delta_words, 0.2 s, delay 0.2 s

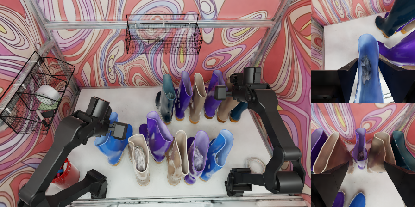R 341 586 563, -1 65 76, 100 1 1, 86. L -198 617 396, 11 81 58, 97 4 -23, 42. Camera 874, -1 77 64, 100 1 0

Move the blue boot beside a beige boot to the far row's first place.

R right 0 L up 17 near 1 tipaway 0 close 42
